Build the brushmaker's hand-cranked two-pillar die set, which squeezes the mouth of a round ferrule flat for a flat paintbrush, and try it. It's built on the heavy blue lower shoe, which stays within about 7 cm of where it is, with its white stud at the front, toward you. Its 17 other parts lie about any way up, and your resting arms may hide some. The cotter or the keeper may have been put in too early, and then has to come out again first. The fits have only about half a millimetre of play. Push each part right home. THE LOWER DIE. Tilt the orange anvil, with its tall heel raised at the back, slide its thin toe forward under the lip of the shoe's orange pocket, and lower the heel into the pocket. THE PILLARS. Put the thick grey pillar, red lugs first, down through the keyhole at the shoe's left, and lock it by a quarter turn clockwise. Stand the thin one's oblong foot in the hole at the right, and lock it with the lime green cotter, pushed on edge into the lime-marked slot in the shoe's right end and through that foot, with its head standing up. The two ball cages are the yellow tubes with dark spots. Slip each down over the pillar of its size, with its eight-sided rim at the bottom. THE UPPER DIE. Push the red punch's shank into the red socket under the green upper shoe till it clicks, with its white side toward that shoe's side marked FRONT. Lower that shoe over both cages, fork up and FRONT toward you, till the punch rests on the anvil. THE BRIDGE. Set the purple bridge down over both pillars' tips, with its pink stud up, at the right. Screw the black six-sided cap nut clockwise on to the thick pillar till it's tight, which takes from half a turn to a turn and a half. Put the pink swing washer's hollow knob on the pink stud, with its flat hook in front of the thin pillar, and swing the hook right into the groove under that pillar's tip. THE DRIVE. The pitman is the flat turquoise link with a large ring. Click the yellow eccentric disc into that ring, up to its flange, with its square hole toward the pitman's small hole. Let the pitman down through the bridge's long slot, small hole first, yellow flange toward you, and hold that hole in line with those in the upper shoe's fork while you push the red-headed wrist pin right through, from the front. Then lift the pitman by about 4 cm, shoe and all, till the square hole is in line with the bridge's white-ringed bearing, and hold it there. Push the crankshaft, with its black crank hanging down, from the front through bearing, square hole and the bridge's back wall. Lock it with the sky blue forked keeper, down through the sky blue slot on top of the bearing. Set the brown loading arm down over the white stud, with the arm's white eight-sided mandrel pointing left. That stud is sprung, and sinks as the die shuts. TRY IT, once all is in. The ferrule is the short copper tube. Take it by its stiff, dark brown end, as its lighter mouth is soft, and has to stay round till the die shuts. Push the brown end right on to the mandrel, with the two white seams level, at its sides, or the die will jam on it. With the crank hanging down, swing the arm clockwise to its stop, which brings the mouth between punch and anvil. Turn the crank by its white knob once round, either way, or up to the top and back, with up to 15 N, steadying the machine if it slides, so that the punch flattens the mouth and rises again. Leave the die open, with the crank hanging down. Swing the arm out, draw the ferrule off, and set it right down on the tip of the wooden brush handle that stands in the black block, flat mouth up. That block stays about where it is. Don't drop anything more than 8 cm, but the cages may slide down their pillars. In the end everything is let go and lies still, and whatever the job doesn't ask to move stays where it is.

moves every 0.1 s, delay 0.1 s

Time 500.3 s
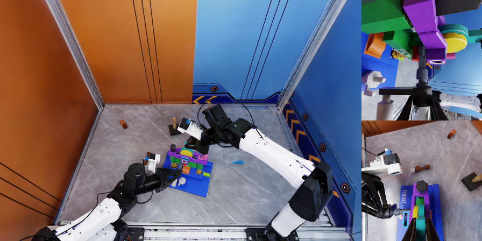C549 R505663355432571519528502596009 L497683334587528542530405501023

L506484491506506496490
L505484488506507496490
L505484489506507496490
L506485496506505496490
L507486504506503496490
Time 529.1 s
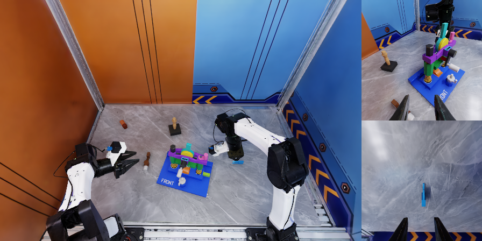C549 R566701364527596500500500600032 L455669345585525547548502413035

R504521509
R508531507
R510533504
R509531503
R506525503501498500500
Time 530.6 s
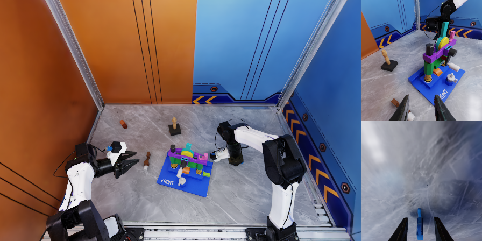C549 R569717365526597501501499600032 L455669345584525547549502413035

R502502499
R502502499
hold
hold
hold
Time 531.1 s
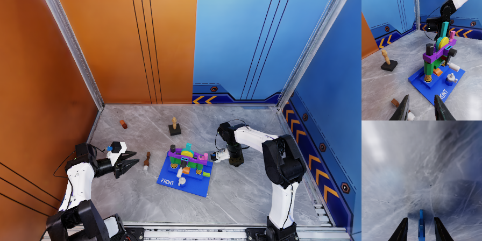C549 R570718365527596500500500600032 L455669345584525547549502413035

hold
R500500500499500500468
R500500500499500500468
R500499500500500500487
hold
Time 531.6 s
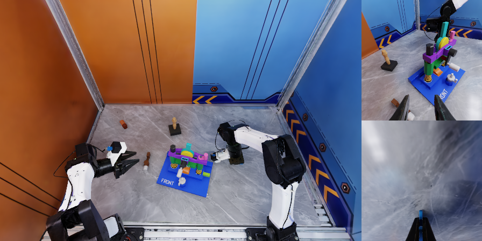C549 R570718365527596500500500600003 L455669345584525547549502413035

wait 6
R501492498499500500498 L499505508497498506500
R502485495497500499498 L498510517495496512500
R500474495498502500498 L503503536496489517500
R497466497500504502498 L507494552500483521500
R487459499505513508498 L516470563507475513500
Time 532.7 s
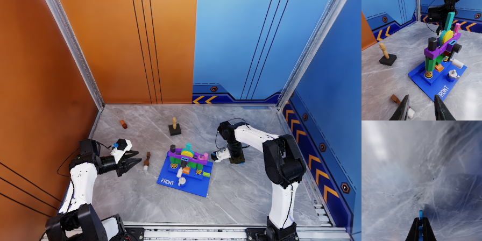C549 R570715364528596497500503600003 L457671349581537546549501413035

R478454501511523513498 L521450570513468503500
R467451503515533520498 L529430563517466486500
R459451503516539525498 L535417553520466472500
R454452501514542529498 L538416534517471458500
R450453499513543531498 L539416519516476449500
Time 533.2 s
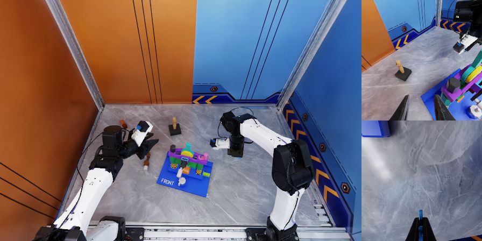C549 R563701366512599505530492595003 L475658364568531567568507427035

R447452498510543534498 L534428504511482447500
R446450499509543536498 L529437494508488448500
R447448502506543537498 L520451489505491453500
R447447504504543538498 L514463487503494457500
R448447506502541539498 L509475488501496464500
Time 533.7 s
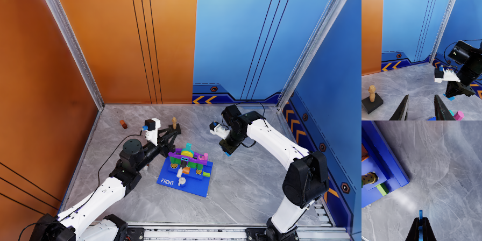C549 R548686364484597516574502567003 L493646361567496575571471435035

R449445508501540539498 L507483489499497470500
R452445509500537538498 L503485491500498477500
R455446510498535538498 L502487492501498482500
R457445511497533538498 L499488496503498488500
R458444512495532538498 L498488499503498492500
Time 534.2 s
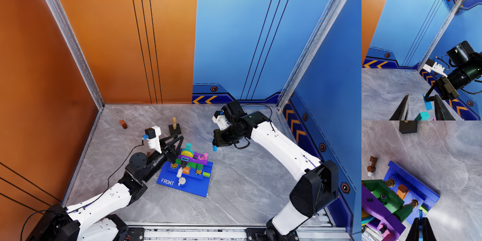C549 R535673365459588526590534527003 L498647355565485575560450438035

R457441511493532540498 L497487501504498494500
R456437512491532542498 L497486502504498495500
R458435511491530542498 L497487502505498496500
R460435511491527541498 L497487501505498496500
R465438509492522537498 L497487501505498496500
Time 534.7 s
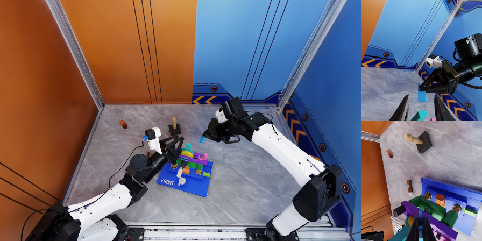C549 R524663368443575534576563488003 L498647355565485575559448438035

R468441508493519535498 L497488501504498496500
R473445506496514530498 L498491501503498497500
R476449504498511527498 L499494501502499498500
R481454502501507521498 L500497501
R484458500503504517498 L501498500
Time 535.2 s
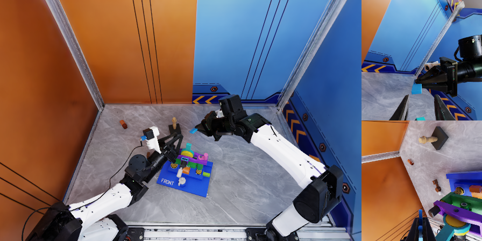C549 R515653371432561540546579459003 L497645355562479575559448437035

R487462499505502513498
R489464499506500511498
R490465499508499510498
R491466499508499509498
R491468499509499509498
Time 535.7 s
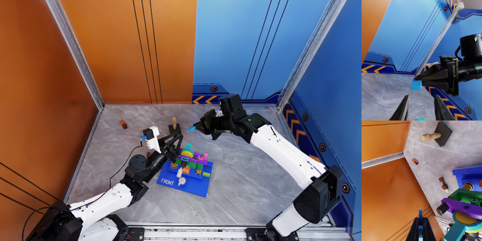C549 R513651371430559541539579454003 L497644355562479575558448437035

R491468499509499508498
R492471499508499507498
R495479500506499505498
R497489501504499503498
R499497502
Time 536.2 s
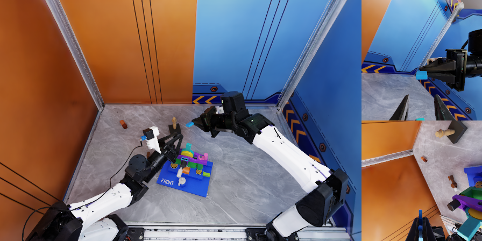C549 R511643370426551544534585460003 L497644355562479575558448437035

hold
R500504500
R501504500
R501504500
R501504500
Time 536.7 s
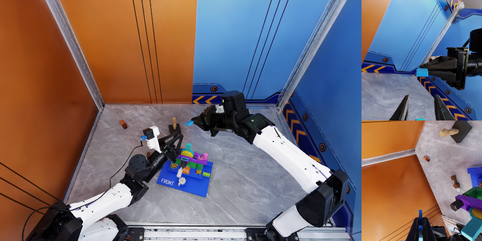C549 R511642371425549544533586461003 L498644355562479575558448437035

R501504500
R501504500
R501504500
R501504500
R501504500
R501503500
R501503500
R500502500
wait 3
L502498503501500500512
L505496507501500500512
L511495514501500500507
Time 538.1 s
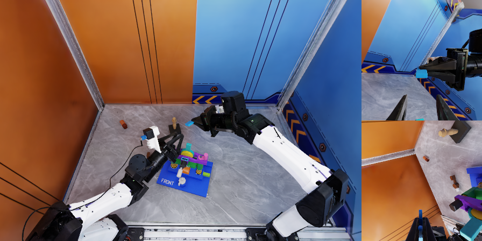C549 R511643371425549544534586461003 L498644355562479575558448437040

L516497520
L517499520
L515499518
L512497514
L510497513
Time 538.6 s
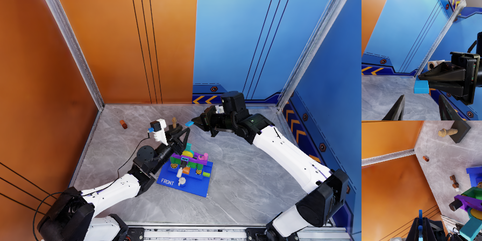C549 R511643370425550544534586461003 L504642362563480575558448437047

L509498511
L508499511
L506501507
L503501505
L501502502
